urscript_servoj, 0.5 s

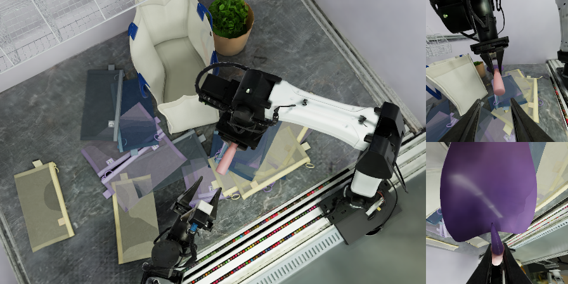R joints 36 106 98 -81 -13 93, 265 -68 163, -12 20 -97, -85 -53 -1, 19. L joints -44 82 4 80 15 14, 205 41 162, 50 -86 1, -84 -49 -23, 48. Camera 102 87 1010, 22 -13 -97, -51 -86 0
servoj([0.6313, 1.8522, 1.7076, -1.4071, -0.2251, 1.6196]) # right
rq_move(205) # right
servoj([-0.7711, 1.4334, 0.0672, 1.3883, 0.2626, 0.2516]) # left
rq_move(126) # left

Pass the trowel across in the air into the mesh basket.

servoj([0.6319, 1.8565, 1.6968, -1.4050, -0.2197, 1.6188]) # right
rq_move(223) # right
servoj([-0.7745, 1.4299, 0.0667, 1.3883, 0.2624, 0.2516]) # left
rq_move(125) # left
